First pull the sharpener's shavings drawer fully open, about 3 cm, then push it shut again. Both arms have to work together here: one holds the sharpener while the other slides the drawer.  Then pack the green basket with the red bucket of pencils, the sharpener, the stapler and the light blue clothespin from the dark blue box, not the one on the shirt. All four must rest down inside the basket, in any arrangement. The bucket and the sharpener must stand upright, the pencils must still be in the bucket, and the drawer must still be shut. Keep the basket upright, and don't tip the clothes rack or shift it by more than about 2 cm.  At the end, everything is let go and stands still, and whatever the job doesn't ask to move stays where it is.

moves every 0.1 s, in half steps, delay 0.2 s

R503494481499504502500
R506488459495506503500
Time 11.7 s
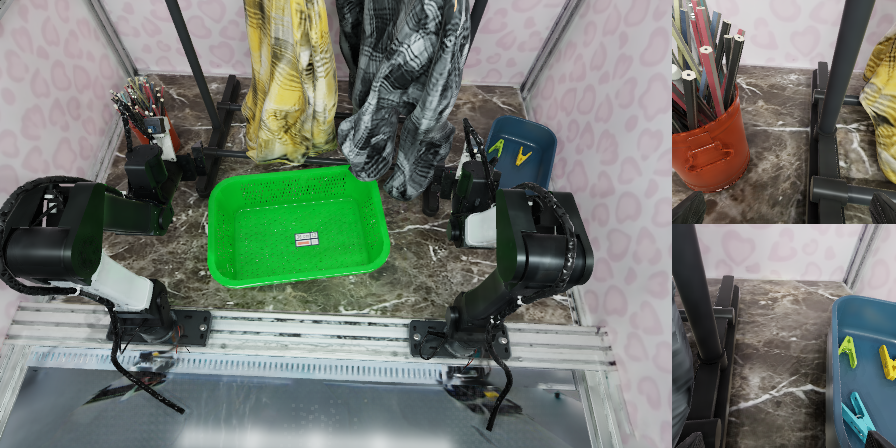C562 R578687393523541589597490480095 L412680402497529596600498504094

R510480435491512506500
R512478422490516509500
R518488412480526511500
R520504406473532514500
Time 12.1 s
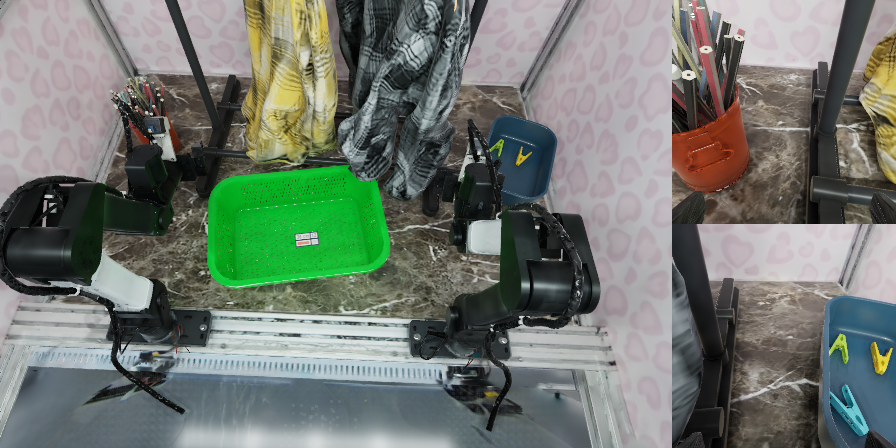C562 R578684389523541588597491479095 L412680402497529596600498504094

R521514408465540516500
R521516414461546517500
R522510426463550516500
R527506431465554516500
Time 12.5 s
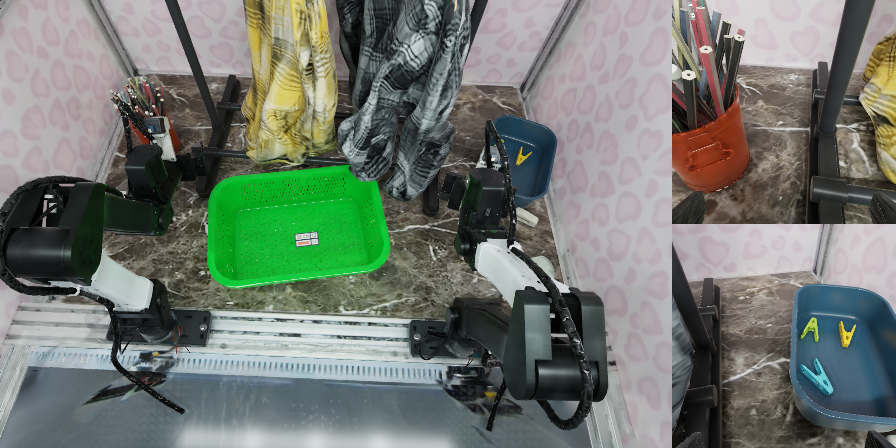C562 R580677376532547583594496466095 L412680402497529596600498504094

R529504430467556515500
R529498430469556515500
R527498431471556516500
R527500429473556515500
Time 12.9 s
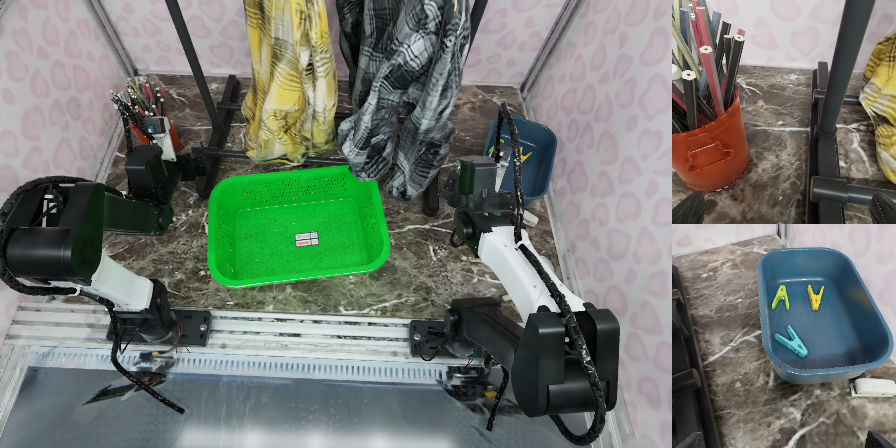C562 R581676371541559569587498450095 L412680402497529596600498504094

R526500427473556515500
R524498427476554517500
R525496429477554516500
R526496427480554518500
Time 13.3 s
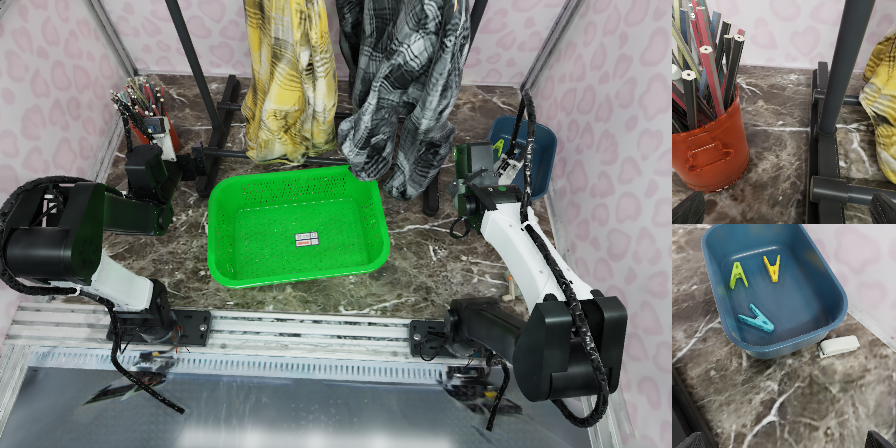C562 R584674364549571551572500431095 L412680402497529596600498504094

R526498427480554520500
R524500427481552522500
R518502429481550524500
R516504429484550525500
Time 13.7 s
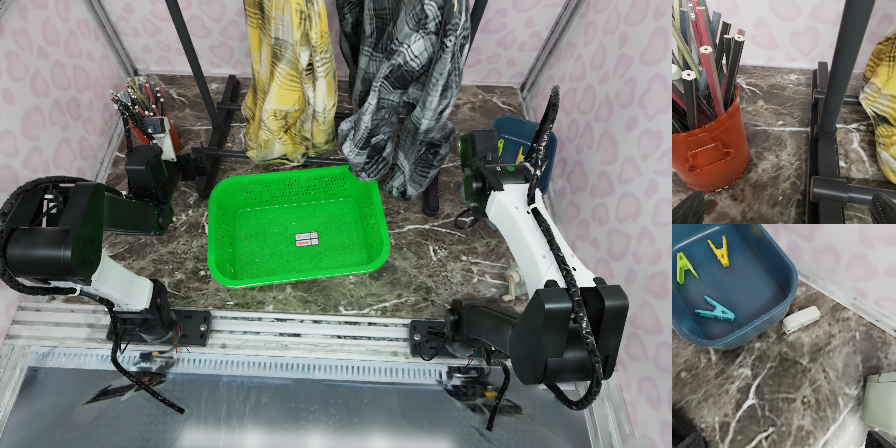C562 R587673356551580531551501414095 L412680402497529596600498504094

R514506430486548526494
R513504432486548526494
R505502449489534520500
R502502454490530517500
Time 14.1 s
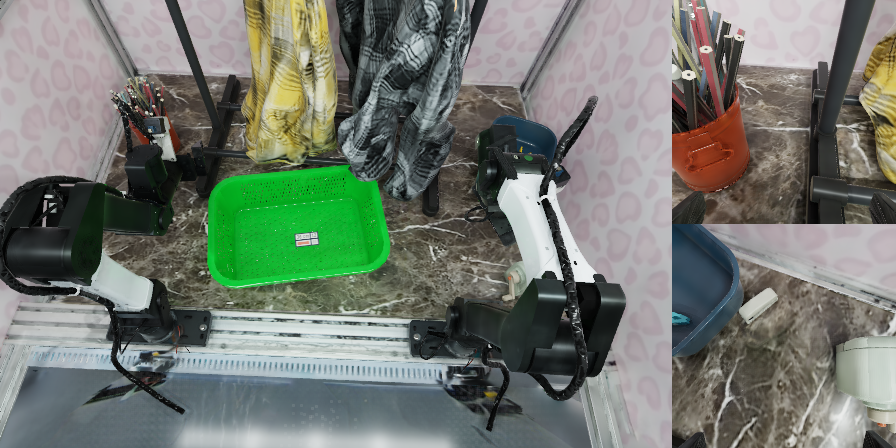C562 R591673349546587516528503404091 L412680402497529596600498504094

R501502456490526517500
R505500455492528517500
R503498464491522513500
R501498467493518512500
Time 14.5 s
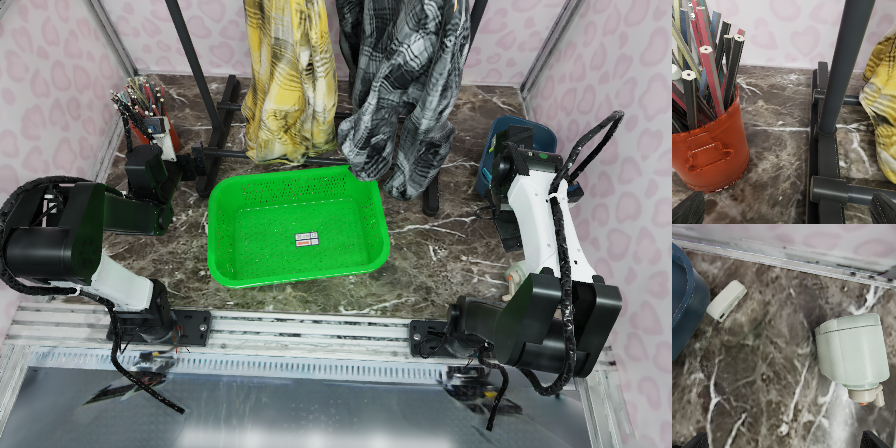C562 R592674344540591508513503401089 L412680402497529596600498504094

R501498467493518512500
R503498464493520512500
R501496465493520512500
R500496469494514510500
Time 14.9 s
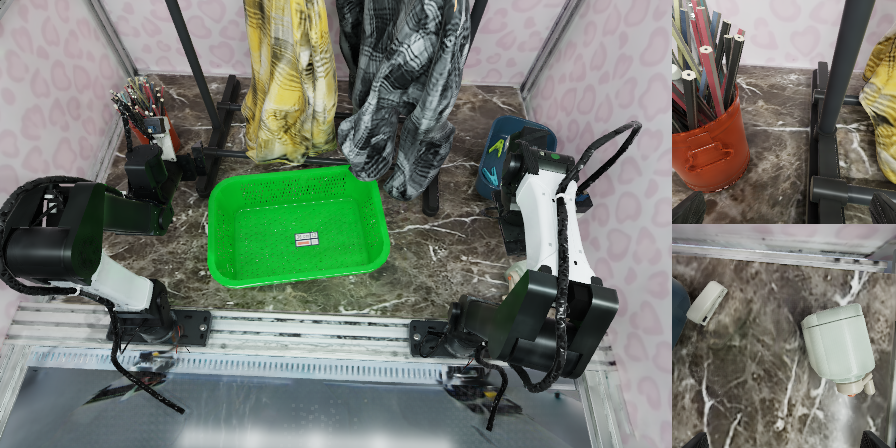C562 R593674341534594504503504400089 L412680402497529596600498504094

R498496476493510506500
R497496480493506504500
R495494483492504502500
R497494482492504502500
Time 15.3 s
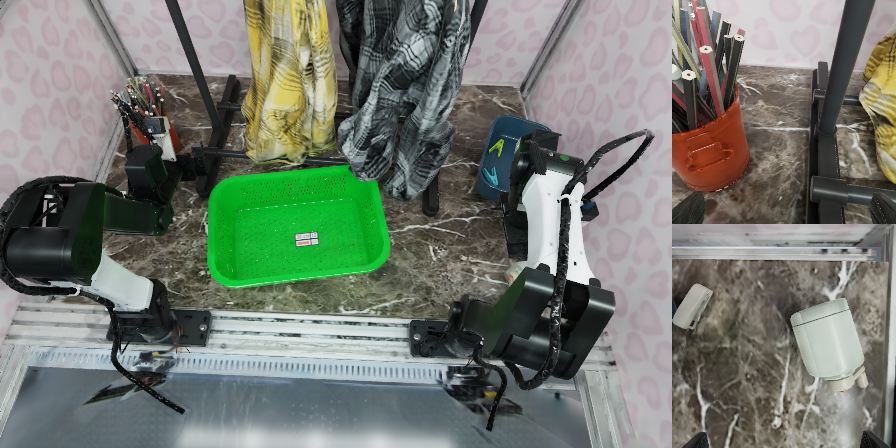C562 R594674339531595502496504400089 L412680402497529596600498504094

R497494482494502502500
R498496484494502500500
R499498488
R500498492
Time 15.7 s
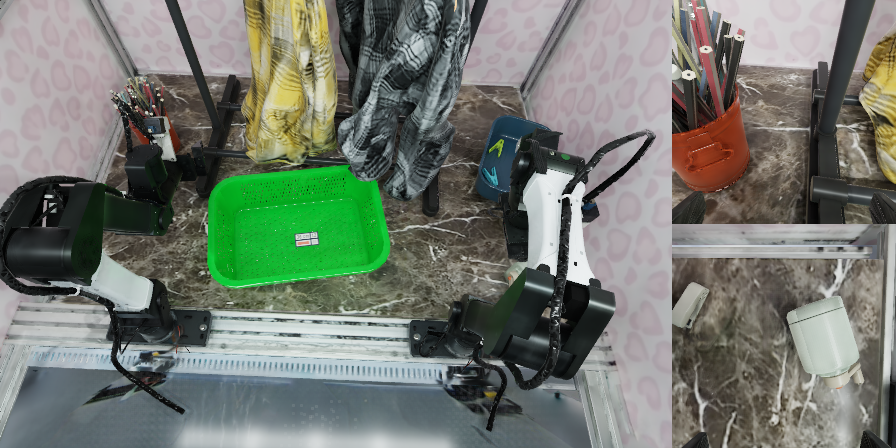C562 R593674338530595501495502400089 L412680402497529596600498504094

R501498498
hold
R502498501
R504498501
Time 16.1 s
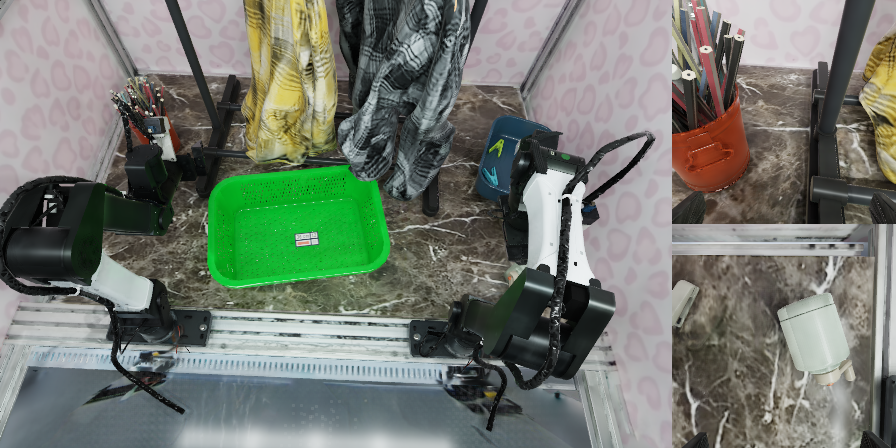C562 R593674337529596499495500400089 L412680402497529596600498504094

R504498501
R504498501
hold
hold
hold
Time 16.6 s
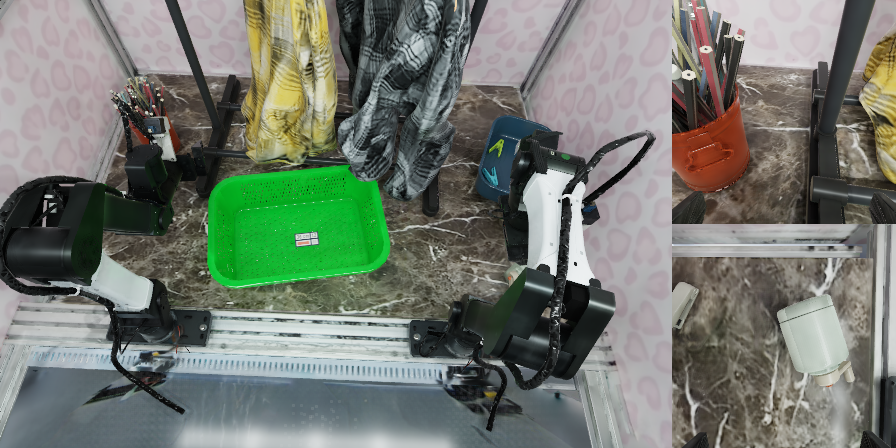C562 R593674336530595499494500400089 L412680402497529596600498504094

hold
R510512491502490499500
R522524482501480498500
R534542466499468498500
R537554461498458499500
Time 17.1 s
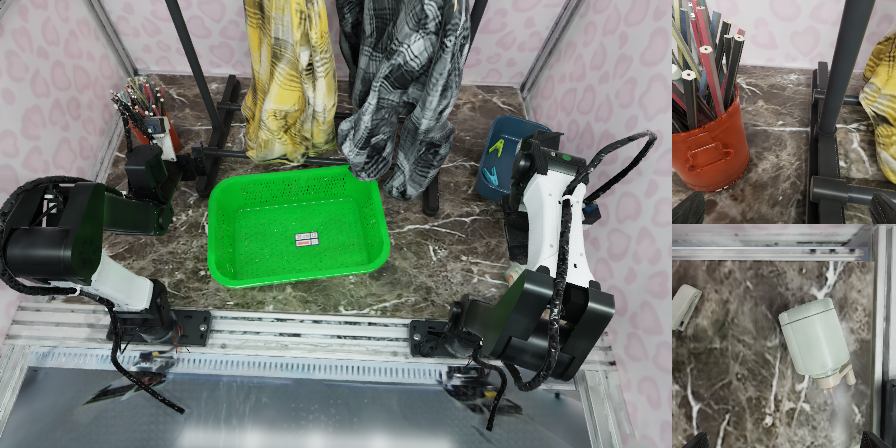C562 R594674337531595499495501400089 L412680402497529596600498504094

R537562469498452499500
R536566480500450500500
R531568500501456502500
R528564511502462501500
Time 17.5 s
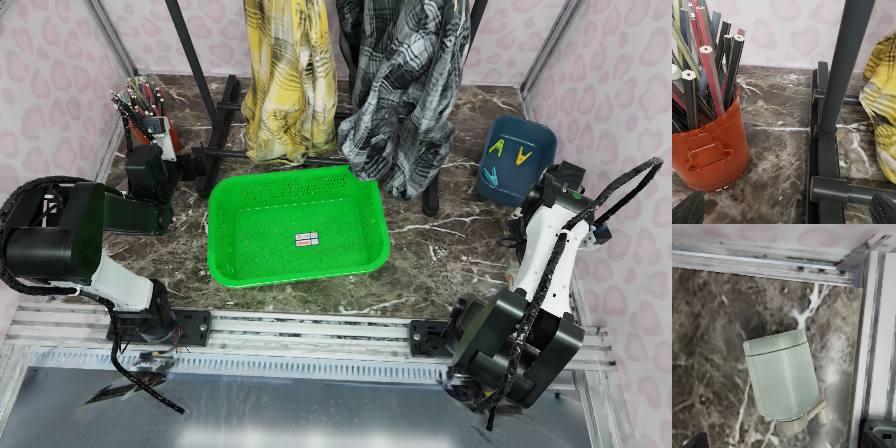C562 R601681327533594502507500400089 L412680402497529596600498504094

R518550520504470501500
R514544523507478502500
R512540522507486502500
R509540518505490505500
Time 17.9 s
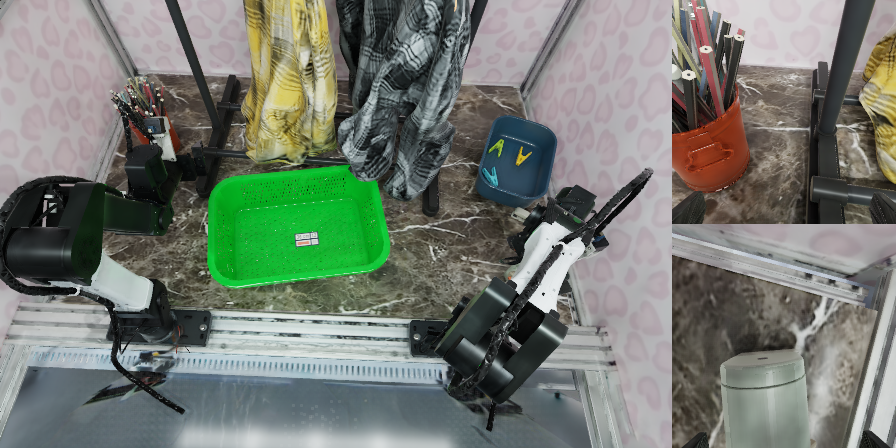C562 R605689325533594505520498402089 L412680402497529596600498504094

R504538514503492505500
R501532512505494505500
R501532510505494505500
R501532510503496505500
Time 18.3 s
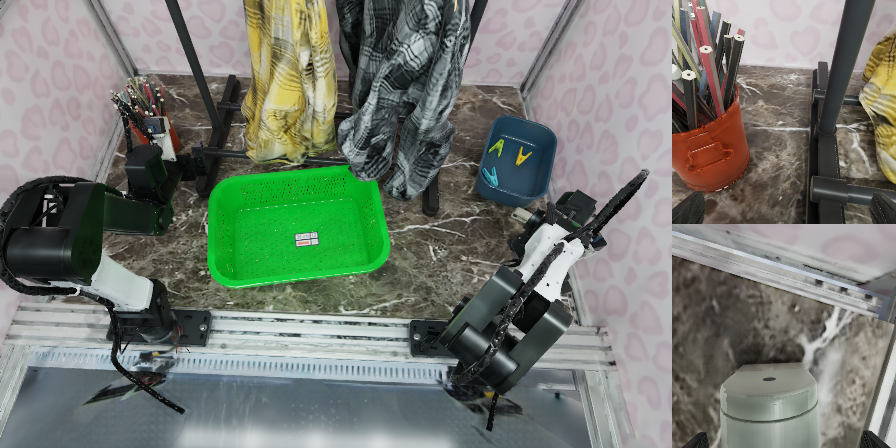C562 R607693327533594507523499403089 L412680402497529596600498504094

R500534508503496505500
R498532509503496505500
R496526507503496505500
R496520507503496505500
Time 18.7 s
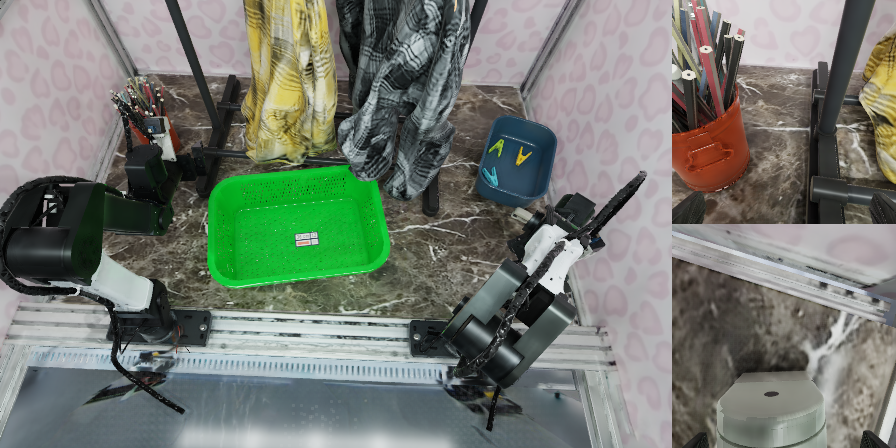C562 R608696327534594507524499403089 L412680402497529596600498504094

R493518506503496505500
R491518505502496506500
R490518503502496506460
R490518501502496508460
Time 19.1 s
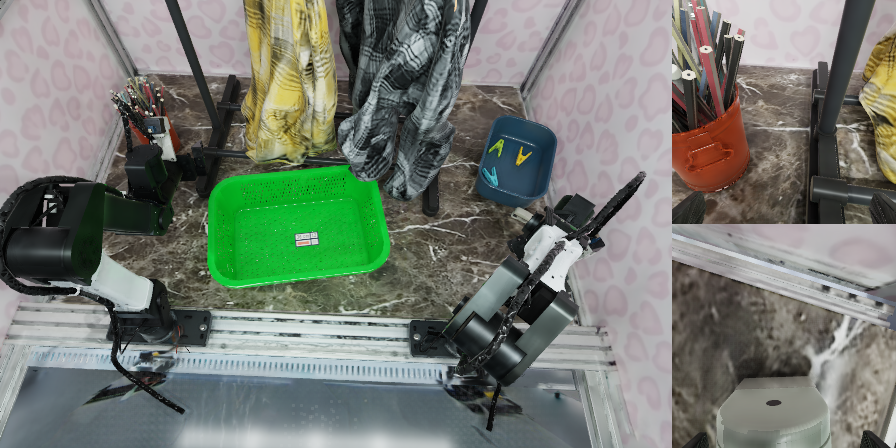C562 R609696328534594508524500403089 L412680402497529596600498504094

R490514501502498506460
R492512500500498506460
R492512500500498506460
R492512500502498506460
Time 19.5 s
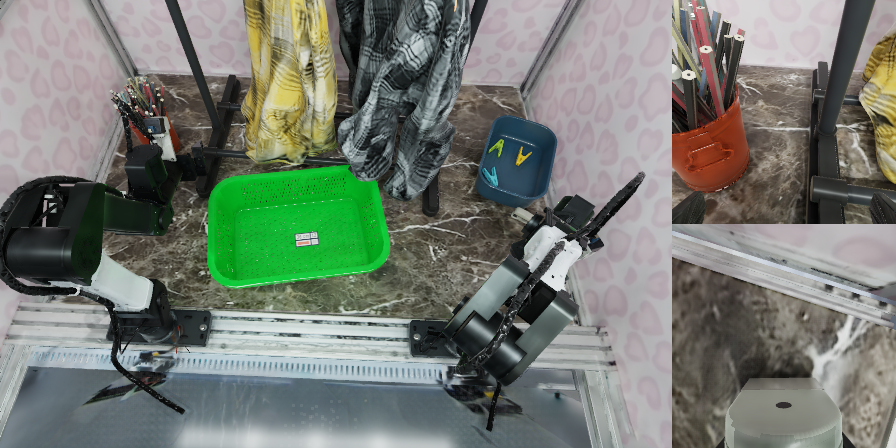C562 R609697328534594509525500403056 L412680402497529596600498504094

R491512498
R491512498
R491512498
R491512498
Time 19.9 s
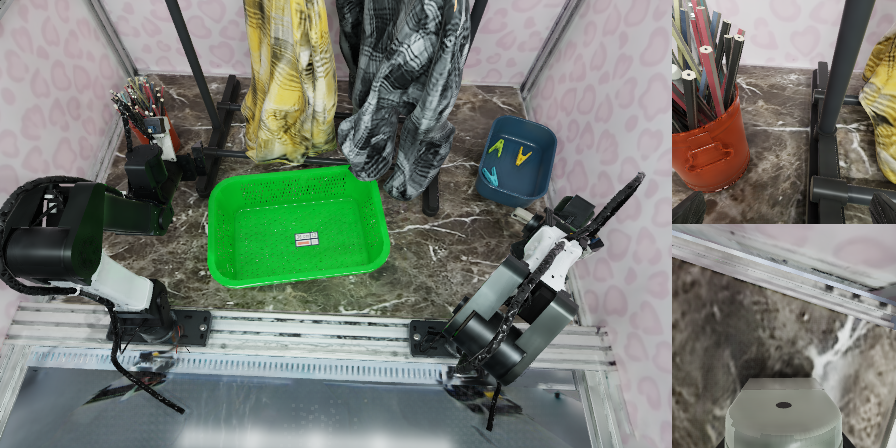C562 R609697328534594509525500403056 L412680402497529596600498504094

R491512498
R491512498
R491512498
R491512498
R487482497499496504490
R482454496499490504490
R482450496499490504490
R483426505502484501490
R481414507502480499490
R477412506502476499490
